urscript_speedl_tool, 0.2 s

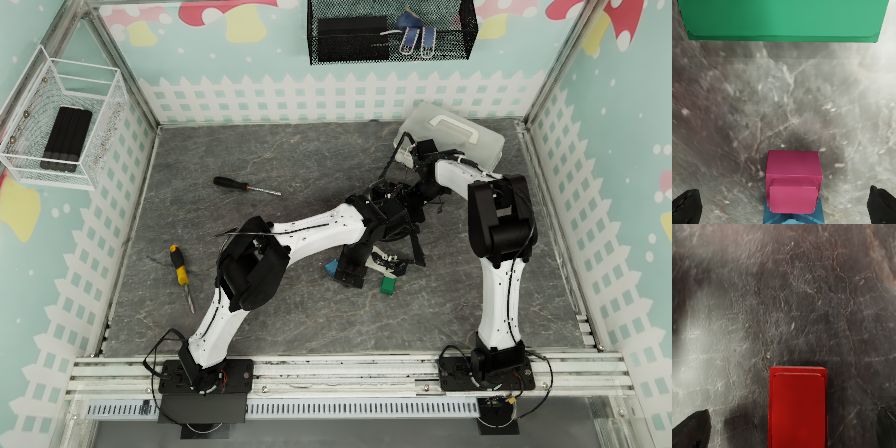R 123 923 550, -55 83 -8, -12 2 99, 92. L 22 910 410, -10 99 5, -28 2 -96, 92. Camera 948, -2 86 50, 100 2 0

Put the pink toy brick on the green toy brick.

speedl(in_tool([0.002, -0.001, 0.000, 0.00, 0.00, 0.00]), a=5) # right
rq_move(0) # right
speedl(in_tool([0.003, 0.000, 0.024, 0.02, 0.00, -0.02]), a=5) # left
rq_move(0) # left
